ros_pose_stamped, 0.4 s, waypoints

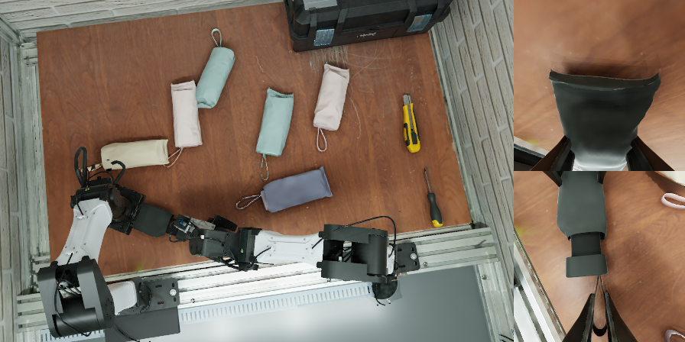R 134 125 35, 29 47 -83, 84 -54 -2, 16. L 210 298 22, -4 -7 -100, 86 -51 0, 54. Camera 67 4 1193, 17 -3 -98, -15 -99 1
right_pose: {position: {x: 0.1340, y: 0.1250, z: 0.0350}, orientation: {x: -0.842, y: -0.454, z: -0.251, w: 0.146}}
right_gripper: {position: 0.0160}
left_pose: {position: {x: 0.2097, y: 0.2976, z: 0.0224}, orientation: {x: 0.867, y: 0.497, z: -0.037, w: 0.022}}
left_gripper: {position: 0.0538}

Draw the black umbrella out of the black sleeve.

right_pose: {position: {x: 0.1029, y: 0.0681, z: 0.0325}, orientation: {x: -0.846, y: -0.487, z: -0.189, w: 0.109}}
right_gripper: {position: 0.0002}
left_pose: {position: {x: 0.2174, y: 0.3112, z: 0.0204}, orientation: {x: 0.865, y: 0.502, z: -0.007, w: 0.001}}
left_gripper: {position: 0.0435}
